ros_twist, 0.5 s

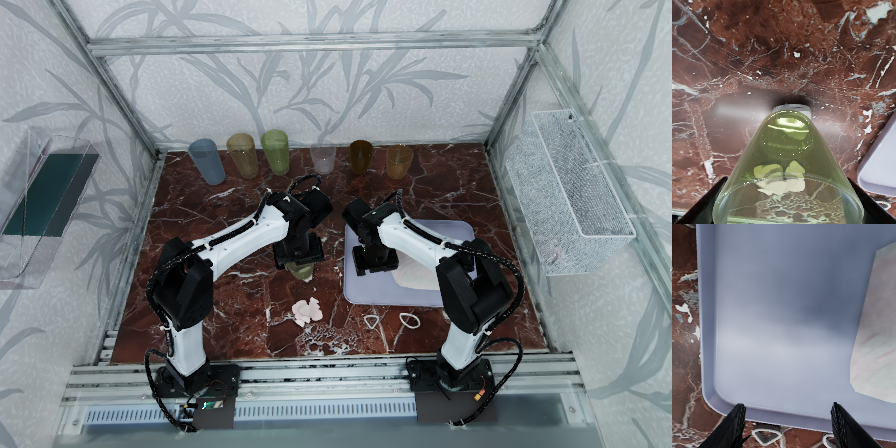R 257 -133 68, -1 -1 -100, 16 -99 1, 58. L 266 56 100, -1 0 -100, 20 -98 0, 72. Camera -132 -36 963, 51 0 -86, -2 -100 -1

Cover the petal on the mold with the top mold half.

right_twist: {linear: {x: 0.001, y: -0.001, z: -0.001}, angular: {x: 0.00, y: -0.01, z: 0.00}}
right_gripper: {position: 0.059}
left_twist: {linear: {x: 0.000, y: -0.001, z: -0.018}, angular: {x: 0.00, y: 0.00, z: 0.00}}
left_gripper: {position: 0.052}
